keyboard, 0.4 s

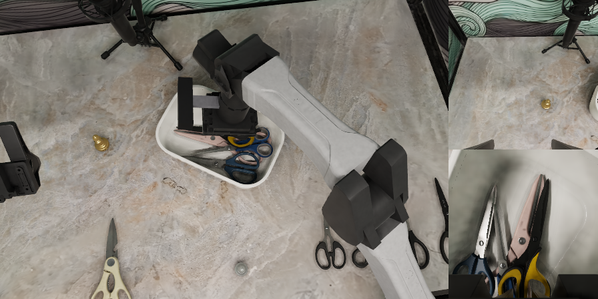R 41 695 284, -17 98 -5, -5 4 100, 24. L -320 519 154, -11 67 74, 99 1 14, 74. Camera 735, 0 94 33, 100 0 0

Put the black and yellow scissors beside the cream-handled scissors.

-
